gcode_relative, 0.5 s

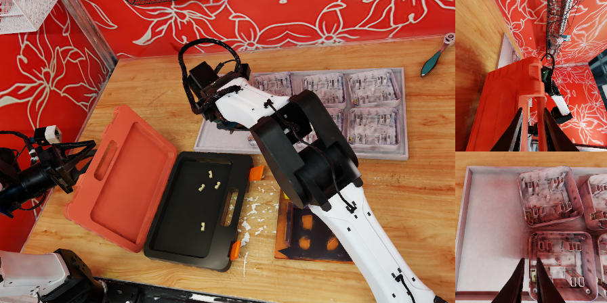R 448 38 47, 54 -3 -84, -3 -100 1, 19. L 250 309 195, 70 -71 -13, -1 -19 98, 32. Camera -92 -191 705, 53 32 -79, 19 -95 -26

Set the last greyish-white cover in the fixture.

T1 G91 G1 X-6.8 Y-15.0 Z40.0 A1.1 B0.9 C0.6 S19.7
T2 G91 G1 X0.0 Y0.0 Z0.0 A0.0 B0.0 C0.0 S32.3
